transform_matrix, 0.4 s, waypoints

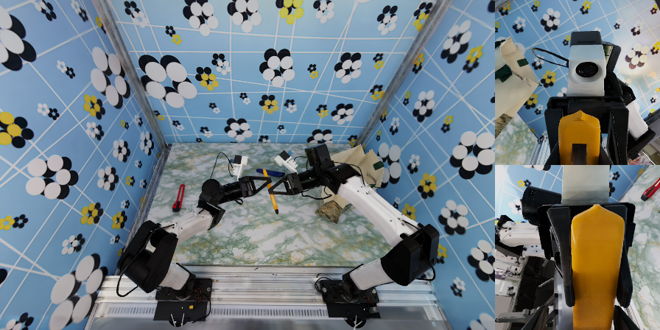R 241 -10 313, -21 94 -25, 52 -11 -85, 51. L 275 8 321, 20 -95 24, -54 9 84, 25. Camera -120 71 885, 64 0 -77, 1 -100 0
right matrix: 0.830 0.517 -0.208 0.241 0.308 -0.114 0.945 -0.010 0.465 -0.848 -0.254 0.313; gripper: 0.051
left matrix: 0.817 -0.540 0.202 0.275 0.298 0.095 -0.950 0.008 0.494 0.836 0.238 0.321; gripper: 0.025

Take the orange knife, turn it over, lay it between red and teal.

right matrix: 0.811 0.556 -0.185 0.266 0.325 -0.164 0.931 -0.064 0.487 -0.815 -0.314 0.314; gripper: 0.052
left matrix: 0.839 -0.475 0.267 0.272 0.297 -0.013 -0.955 0.085 0.457 0.880 0.130 0.288; gripper: 0.014
